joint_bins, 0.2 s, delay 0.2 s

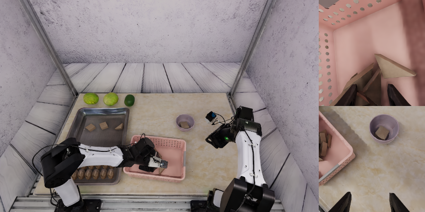R joints -19 70 64 -65 -29 -54, 266 -312 190, 43 37 -82, 64 -77 -1, 55. L joints -57 100 50 -6 6 50, 209 -46 34, 23 -54 -81, -89 22 -40, 43. Camera -166 -79 887, 67 2 -74, 1 -100 -2

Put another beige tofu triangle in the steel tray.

128 128 128 128 128 128 164 128 127 129 127 128 128 66
